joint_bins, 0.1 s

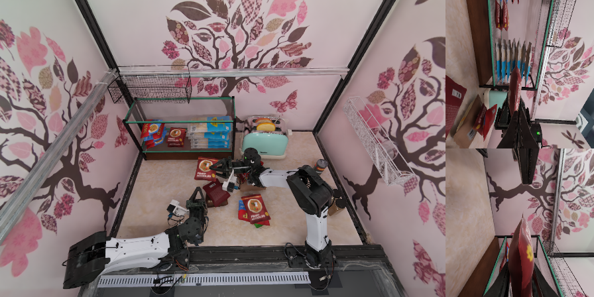R joints 36 117 66 47 -57 -91, 324 106 195, -6 100 -3, 3 3 100, 27. L joints -71 52 10 40 -72 -95, 218 162 206, 100 2 0, 0 7 100, 0. Camera -123 61 883, 64 0 -77, -2 -100 -1

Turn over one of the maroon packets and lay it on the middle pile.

128 128 128 128 128 128 68 131 134 130 126 128 127 0
